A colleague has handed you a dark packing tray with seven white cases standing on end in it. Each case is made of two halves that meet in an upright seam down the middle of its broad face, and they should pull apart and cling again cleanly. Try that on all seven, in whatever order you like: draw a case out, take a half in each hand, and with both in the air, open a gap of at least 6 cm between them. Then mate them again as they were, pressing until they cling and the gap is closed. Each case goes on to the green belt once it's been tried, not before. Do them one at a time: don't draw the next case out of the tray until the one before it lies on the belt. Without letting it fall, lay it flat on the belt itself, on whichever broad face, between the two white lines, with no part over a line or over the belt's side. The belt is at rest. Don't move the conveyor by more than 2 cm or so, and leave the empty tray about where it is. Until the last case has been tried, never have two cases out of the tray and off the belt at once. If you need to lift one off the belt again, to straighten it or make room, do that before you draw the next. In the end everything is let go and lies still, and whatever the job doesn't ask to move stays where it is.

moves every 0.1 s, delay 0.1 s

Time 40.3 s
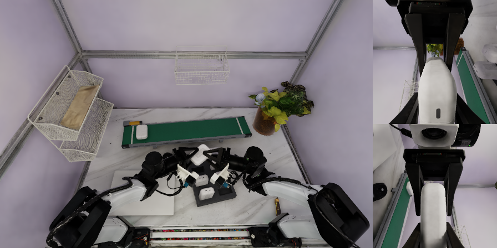C551 R520666347404502528499400502027 L513668350589502546498600499052

R497501499 L499502500500500501527
R497501499 L499509500492496502520
R497502499 L497515502485490503508
R497501499 L495514501473482501500
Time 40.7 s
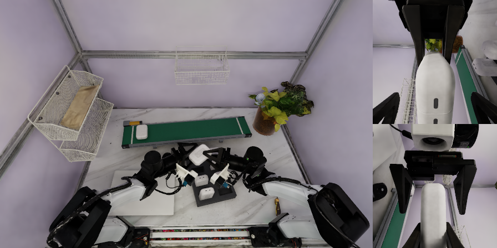C551 R520667347404502527499400502027 L511670351587506550497600493091

R498501499 L495509498465476498500
L494505497456469496500
L492507498450464495500
L491514495443463495500
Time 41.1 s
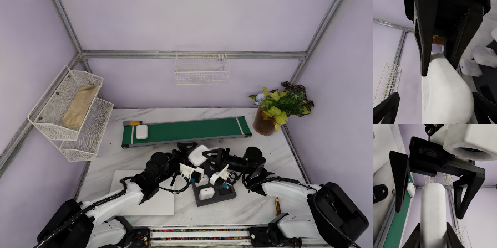C551 R519667347404502527499400503027 L513667349575522562507591459091

L489522491439463496500
L488525487436464497500
L489527483434464497500
L489525480437465497500
